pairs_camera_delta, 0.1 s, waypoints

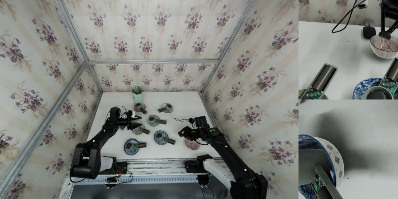R 234 253 781, -54 30 79, 79 51 34, 31. L -66 154 765, 98 0 20, 13 73 -67, 49. Camera 896, 1 -65 -76

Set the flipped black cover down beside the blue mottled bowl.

R: position x=-67 y=-44 z=-16 rotation rx=+4.5 ry=-19.8 rz=+13.4 grip=-31 | L: position x=+58 y=+12 z=-15 rotation rx=+0.0 ry=+11.0 rz=+8.5 grip=+1
